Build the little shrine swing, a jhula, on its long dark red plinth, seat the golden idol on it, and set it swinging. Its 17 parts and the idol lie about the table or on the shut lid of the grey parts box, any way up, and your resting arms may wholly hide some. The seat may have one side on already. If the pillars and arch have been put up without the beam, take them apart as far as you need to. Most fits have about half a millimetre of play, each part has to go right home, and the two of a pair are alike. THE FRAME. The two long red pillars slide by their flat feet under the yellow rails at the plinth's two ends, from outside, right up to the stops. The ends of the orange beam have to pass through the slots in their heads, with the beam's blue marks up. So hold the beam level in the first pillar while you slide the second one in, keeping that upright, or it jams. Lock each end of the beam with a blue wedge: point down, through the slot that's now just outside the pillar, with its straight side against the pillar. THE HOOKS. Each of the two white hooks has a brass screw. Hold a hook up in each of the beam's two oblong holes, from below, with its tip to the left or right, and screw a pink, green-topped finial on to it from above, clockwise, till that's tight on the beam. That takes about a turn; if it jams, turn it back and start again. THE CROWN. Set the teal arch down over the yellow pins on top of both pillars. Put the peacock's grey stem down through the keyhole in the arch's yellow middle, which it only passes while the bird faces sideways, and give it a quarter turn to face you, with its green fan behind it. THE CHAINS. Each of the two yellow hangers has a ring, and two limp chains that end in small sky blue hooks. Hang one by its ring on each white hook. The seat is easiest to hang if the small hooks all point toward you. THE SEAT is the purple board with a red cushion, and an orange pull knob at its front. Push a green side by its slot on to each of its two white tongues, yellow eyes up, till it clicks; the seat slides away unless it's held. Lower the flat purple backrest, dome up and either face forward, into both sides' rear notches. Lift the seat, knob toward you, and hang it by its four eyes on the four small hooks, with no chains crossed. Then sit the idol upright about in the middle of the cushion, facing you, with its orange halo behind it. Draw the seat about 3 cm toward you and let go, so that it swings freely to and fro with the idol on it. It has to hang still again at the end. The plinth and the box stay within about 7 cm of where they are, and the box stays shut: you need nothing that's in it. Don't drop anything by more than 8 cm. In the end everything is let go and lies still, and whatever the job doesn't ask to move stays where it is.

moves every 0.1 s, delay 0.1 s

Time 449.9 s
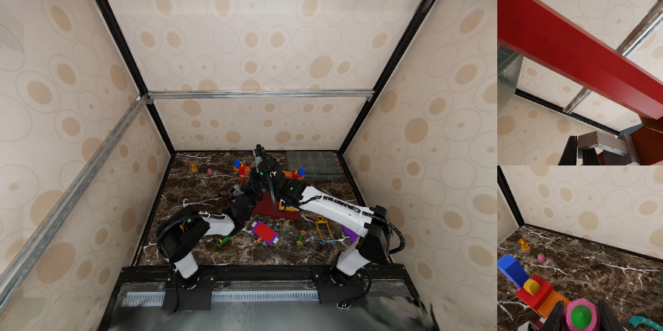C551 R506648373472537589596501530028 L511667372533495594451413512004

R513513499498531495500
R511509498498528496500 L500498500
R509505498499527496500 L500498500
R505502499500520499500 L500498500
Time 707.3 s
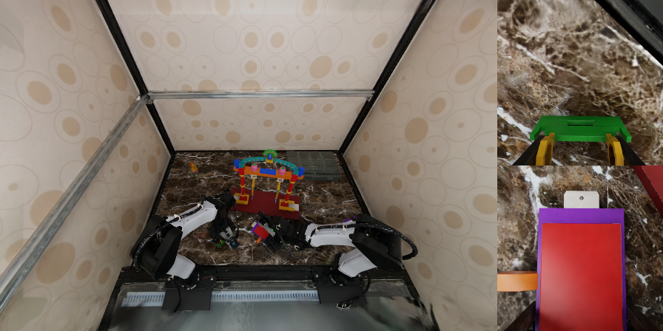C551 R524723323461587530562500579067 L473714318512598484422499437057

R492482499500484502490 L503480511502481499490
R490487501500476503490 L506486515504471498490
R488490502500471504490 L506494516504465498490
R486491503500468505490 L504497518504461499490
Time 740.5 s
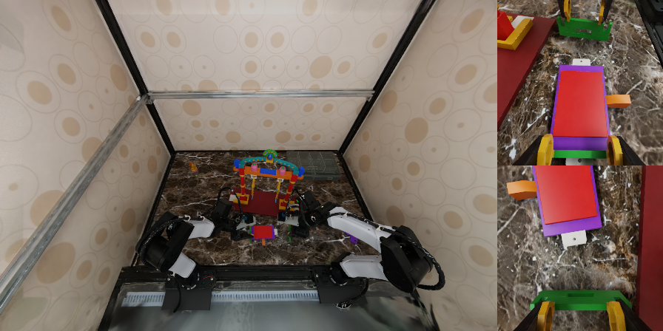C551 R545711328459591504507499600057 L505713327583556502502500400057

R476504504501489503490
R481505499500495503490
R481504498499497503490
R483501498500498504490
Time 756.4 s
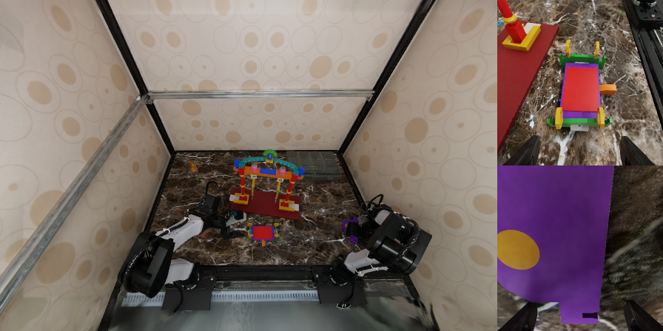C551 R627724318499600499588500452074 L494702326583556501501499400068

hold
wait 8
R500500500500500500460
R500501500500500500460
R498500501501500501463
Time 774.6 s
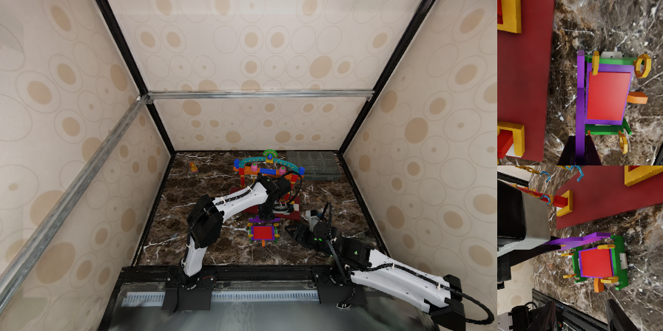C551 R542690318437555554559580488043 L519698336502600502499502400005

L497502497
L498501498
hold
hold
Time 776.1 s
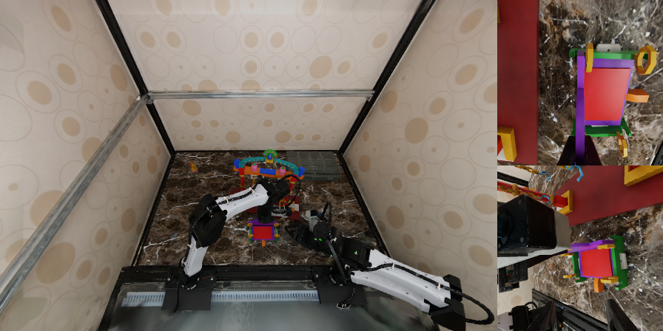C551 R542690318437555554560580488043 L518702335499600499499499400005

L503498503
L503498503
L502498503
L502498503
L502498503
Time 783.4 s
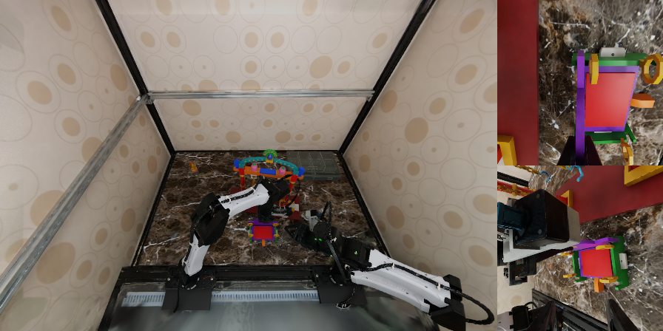C551 R542690318437555554560580488043 L519704336500600498497498400005

L500502500
hold
L500502500
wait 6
L501502501501500499495
L501503501
L501504500502500499495
L500505500502500499495
L499505499
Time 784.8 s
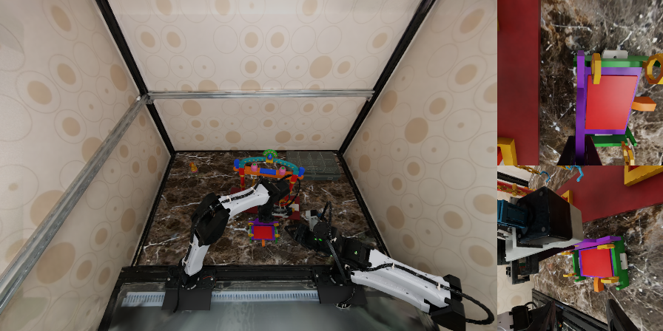C551 R542690318437555554560580488043 L519705336501600498497498400005

L499503499502500498495
L499501499
L498501498
L498502498
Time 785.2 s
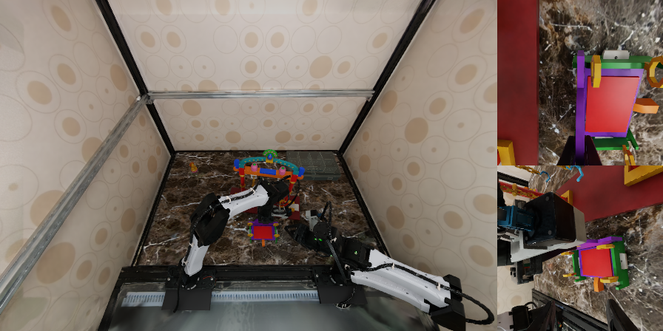C551 R542690318437555554560580488043 L519706336502600499497499400005

L498502498
L499502499
L499502499
L499502499
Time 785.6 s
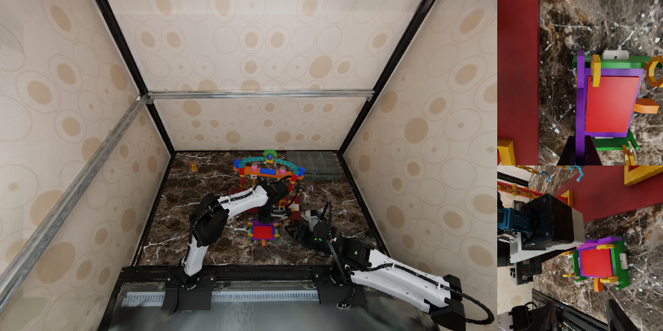C551 R542690318437555554560580488043 L519706336502600500497500400005

L499502499
L499502499
L500500500
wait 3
L501492500501500498495
L501484501502500496495
L501487501502501495495
L500490501502501495495
L499493500501501495495
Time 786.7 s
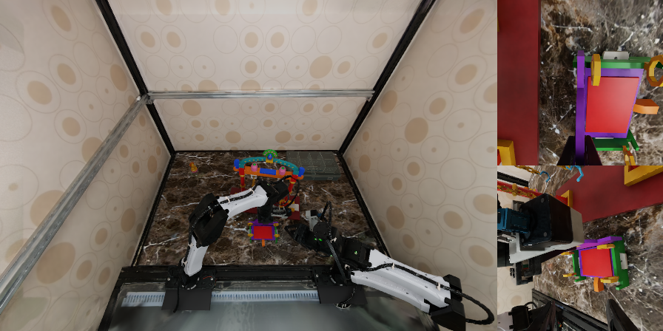C551 R542690318437555554560579488043 L519705336504600500497501400005

L497495501500501496495
L496496501500501497495
L496497500
L496497500
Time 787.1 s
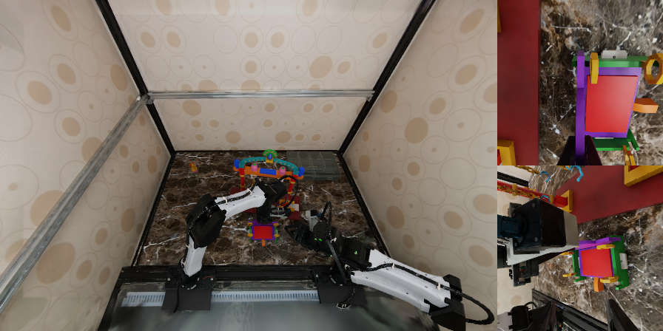C551 R542690318437555554560579488043 L518705336506600501496501400005

L496497501
L496497501
L496498501
L496498501
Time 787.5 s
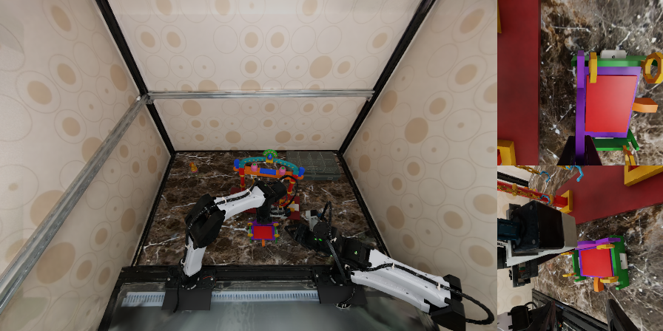C551 R542690318437555554560579488043 L518705336506600501496501400005

L497498501
L497498500
L498498500
L498498500
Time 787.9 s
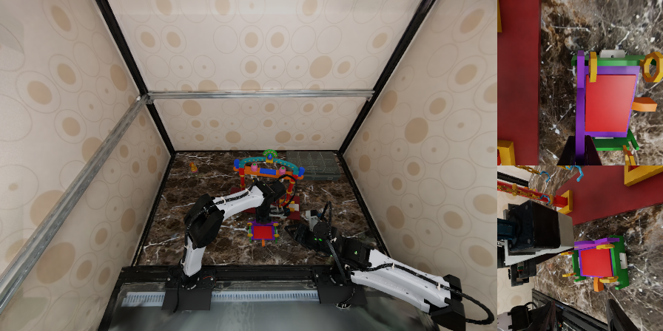C551 R542690318437555554560579488043 L518705336507600500496500400005

L498498500
L498499500
L498499500
L499498500
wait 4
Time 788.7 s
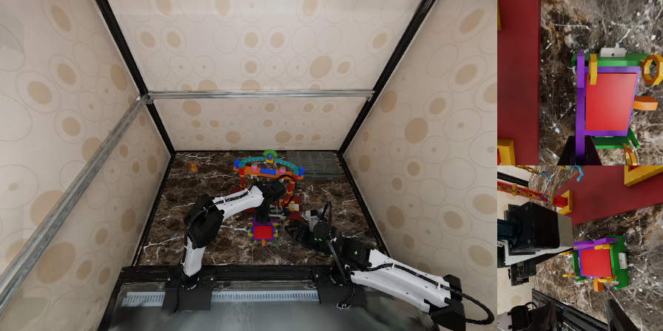C551 R542690318437555554560579488043 L517705336507600500496500400005

hold
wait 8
L501499501
L501500501
L501501501
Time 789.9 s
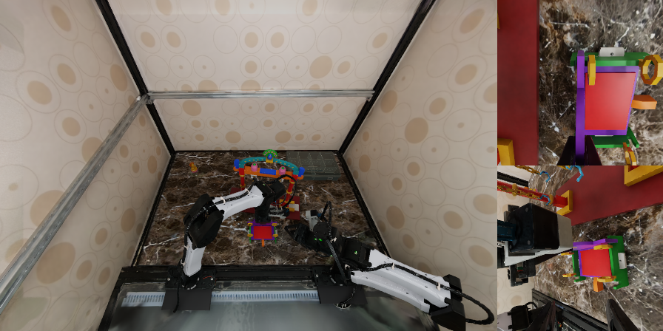C551 R542690318437555554560579488043 L517705336506600500496500400005

L501503502500499500495
L501504502
L500505502
L500505502
L500505502
L500505502
L500505502
L500505502
L500505502
L500505501
L500505501
L500504501
L500504501
L500503500
L500503500
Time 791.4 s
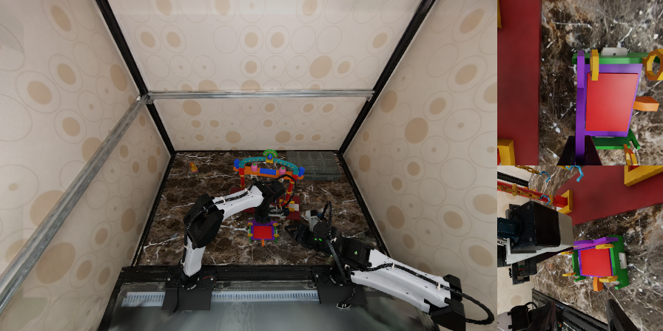C551 R542690318437555554560579488043 L517705336507600500496500400005

L500502500
L500502499
L500502500
hold
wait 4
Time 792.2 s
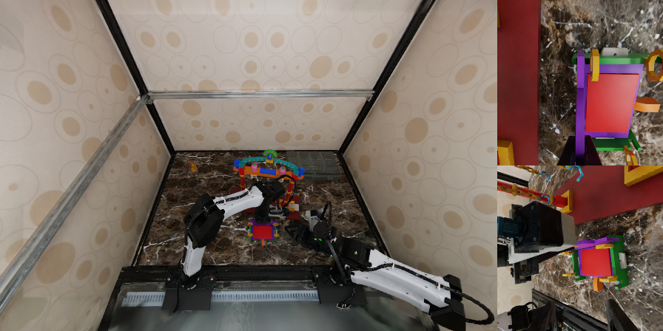C551 R542690318437555554560579488043 L517706336506600500496500400005

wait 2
L501498499500500501495
L502497499
L503498499
L504497498500500502495
L505497499
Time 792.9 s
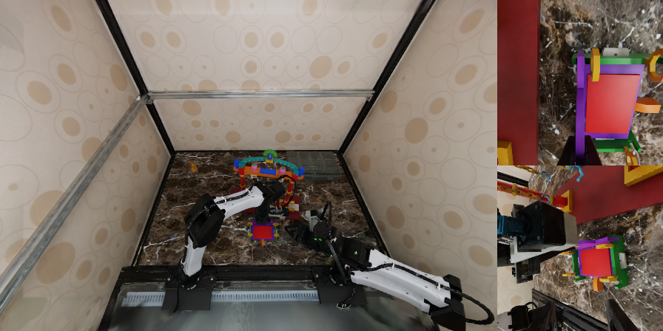C551 R542690318437555554560579488043 L517706336506600499497500400005

L505497499
L504498500
L504498500
L504499500
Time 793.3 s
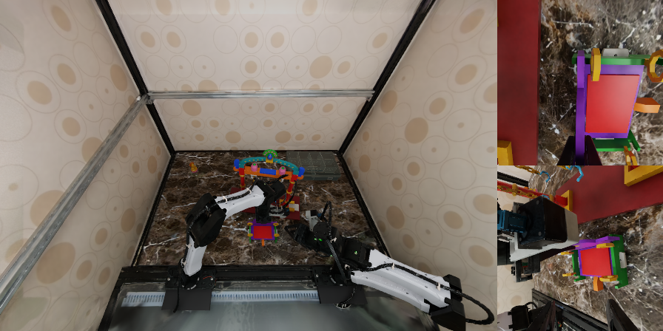C551 R542690318437555554560579488043 L517706337505600499498499400005

L504499500
L504500500501501502495
L504502500
L505503500501501503495
L505504500501501503495
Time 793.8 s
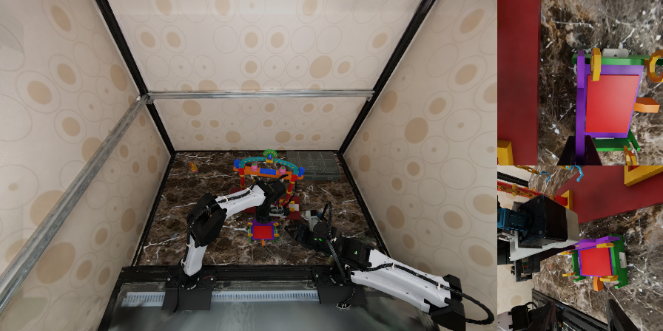C551 R542690318437555554560579488043 L518706337504600499498499400005

L507505501502501503495
L508506503503500502495
L508506503503500501495
L506509502
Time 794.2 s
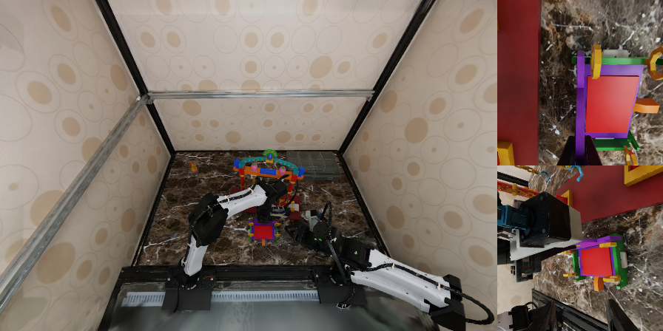C551 R542690318437555554560579488043 L519706337504600499498499400005

L504512501502501502495
L503514500
L502516500
L501517500501501503495
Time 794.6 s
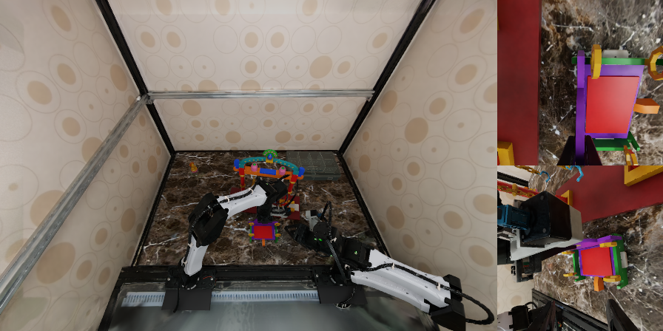C551 R542690318437555554560579488043 L518707337503600499498499400005

L500515500
L500508499
L500500500500500500495
hold
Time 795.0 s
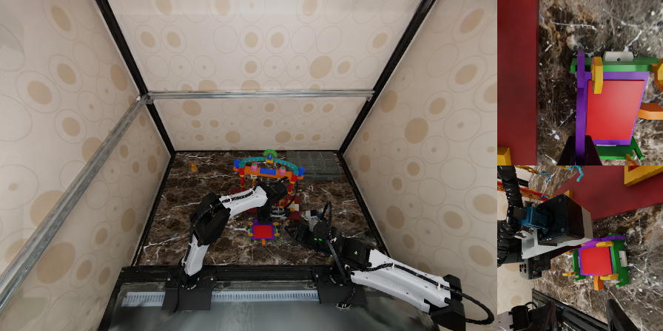C551 R542690318437555554560579488043 L518709337503600499498499400006

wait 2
L501500499500501500514
L501500499500501500514
L501500499500500500511
hold
L501490499501500499500
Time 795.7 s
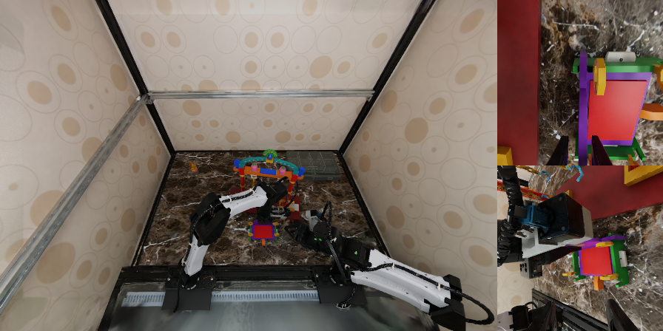C551 R542690318437555554560579488043 L518709337502600500498500400018

L501480500502500498500
L498476499501500499500
R501500501501501500500 L496472498
R499493503502502500500 L498460497500498497500
R498486506504503500500 L499450496499497495500
R493495503503503490500 L497447496501490489500
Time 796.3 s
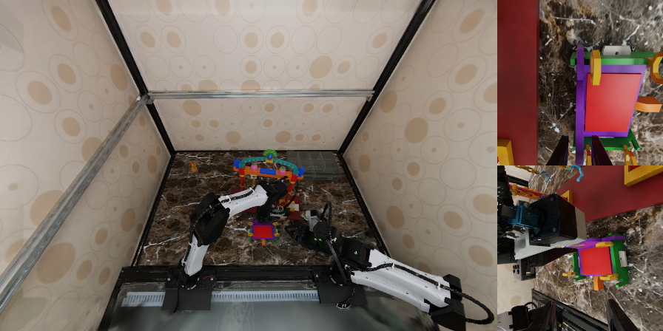C551 R542690318437556554560579489043 L518704337501600499499499400018

R490504501502503482500 L493450493502485484500
R483514497501502474507 L479459487502477480500
R483520496501503471507 L471469485501471477500
R482519496502503470509 L469479482499468476500
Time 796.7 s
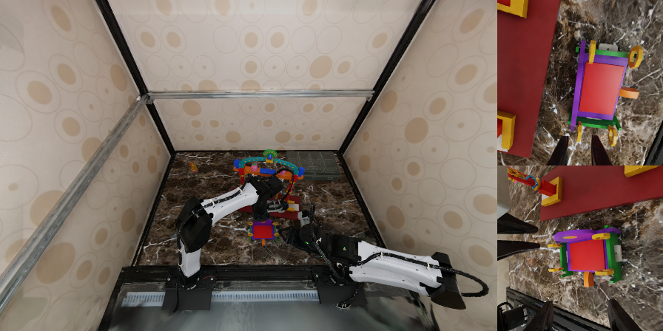C551 R535696315451571550579560492049 L511694333513599503517500402018

R482517496502503470505 L473482482499468474500
R483516496503503470506 L481485490497467471500
R484517495503502468500 L486487497495466469500
R485519495503502467500 L493485510494465466500
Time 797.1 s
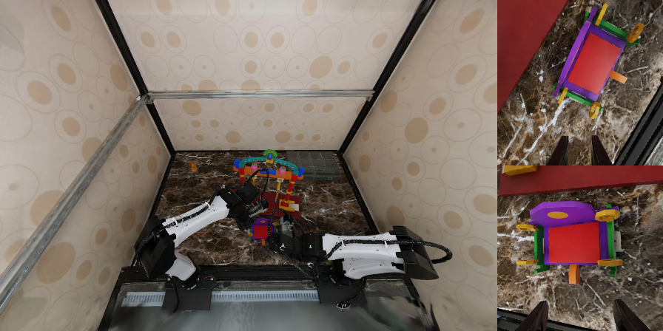C551 R525704311475584547595531495057 L498693327531595508549491414018

R486519495503501467500 L497482517493465464500
R490516496504501475500 L498479521493466462500
R494513498504501482500 L497476521494467461500
R504506501504502489500 L494473519494469460500
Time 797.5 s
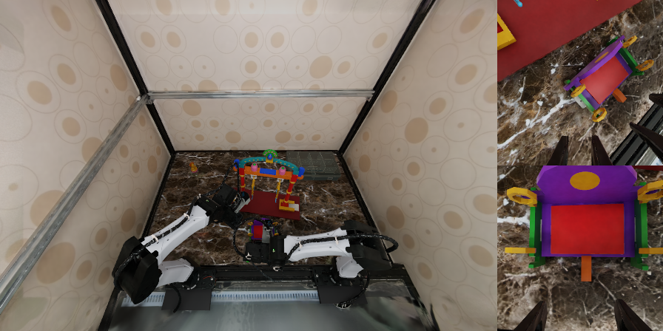C551 R516711308495589546600506499057 L491693331552584517574466441018

R508501504504503493500 L492471518495470459500
R510498504504503495500 L489469517496472458500
R509497504504503495500 L487468514498474457500
R509497504504503496500 L485468513501477458500
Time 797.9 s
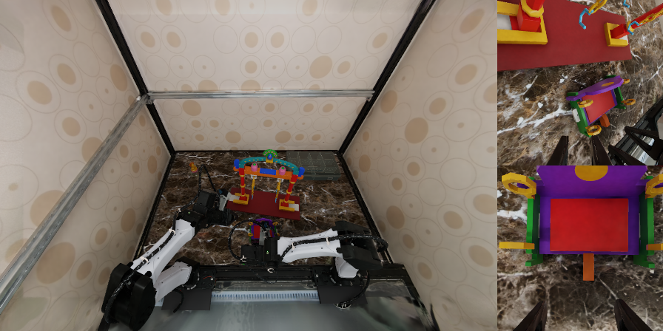C551 R515712308498589546600503498057 L483692335568565534573436475018

R508497504504503496500 L483467513504478459500
R507498504504502496500 L490470519506483466500
R505499503503501497500 L498473525507488472500
R503500502 L509475530508492477500
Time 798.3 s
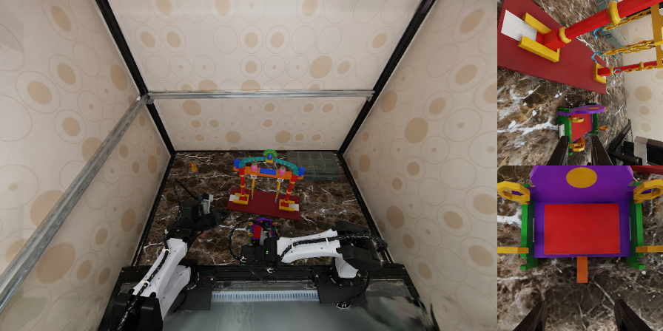C551 R517711309501587549600501496057 L477691339574544551553416495018

L513479532509493481500
L516477529510494482500
L517473526512495482500
L516470522512495481500
